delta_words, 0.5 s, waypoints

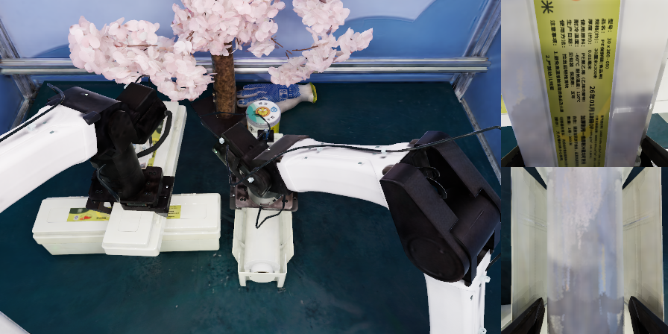R 25 684 474, 0 89 45, 100 1 -3, 77. L -194 601 391, 0 100 8, 100 0 -5, 86. Camera 739, 0 78 63, 100 0 0

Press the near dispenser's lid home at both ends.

R left 1 up 57 near 3 tipnear 1 ccw 1 tipright 1 close 8 L right 0 tipaway 0 close 42
